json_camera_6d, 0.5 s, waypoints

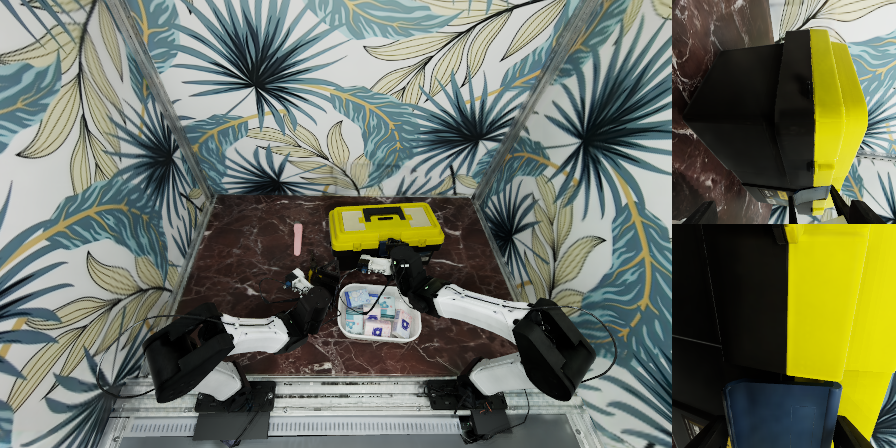R 170 80 868, -10 -43 90, -3 -90 -43, 58. L -7 145 823, 32 -55 77, 11 -78 -61, 73. Camera 880, 2 -63 -78
{"right": {"position": [0.170, 0.080, 0.868], "rotation": [-0.995, 0.067, -0.076, -0.028, -0.902, -0.432], "gripper": 0.058}, "left": {"position": [-0.007, 0.145, 0.823], "rotation": [-0.941, -0.280, 0.189, 0.110, -0.784, -0.611], "gripper": 0.073}}

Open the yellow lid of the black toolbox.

{"right": {"position": [0.173, 0.097, 0.875], "rotation": [-0.995, 0.079, -0.065, -0.056, -0.951, -0.303], "gripper": 0.047}, "left": {"position": [-0.008, 0.144, 0.823], "rotation": [-0.940, -0.279, 0.195, 0.106, -0.785, -0.611], "gripper": 0.073}}
